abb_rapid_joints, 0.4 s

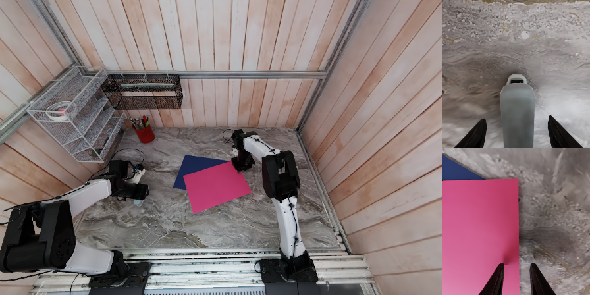R joints 17 134 108 -63 0 -1, 431 -174 24, 0 0 -100, 31 -95 0, 31. L joints 5 89 45 -27 5 13, 311 315 39, 32 -6 -94, -16 -99 0, 67. Camera -51 -59 800, 64 -1 -77, -2 -100 0
T_ROB_R: MoveAbsJ [17.0,134.3,107.8,-63.3,0.0,-1.4], vmax, fine, tool0;
T_ROB_R: g_MoveTo 30.9;
T_ROB_L: MoveAbsJ [4.7,89.0,44.9,-27.0,5.4,13.1], vmax, fine, tool0;
T_ROB_L: g_MoveTo 67.1;

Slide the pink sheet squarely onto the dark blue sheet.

T_ROB_R: MoveAbsJ [17.1,134.4,106.2,-62.0,0.0,-1.7], vmax, fine, tool0;
T_ROB_R: g_MoveTo 29.7;
T_ROB_L: MoveAbsJ [4.6,89.1,44.6,-26.7,5.3,13.0], vmax, fine, tool0;
T_ROB_L: g_MoveTo 67.3;
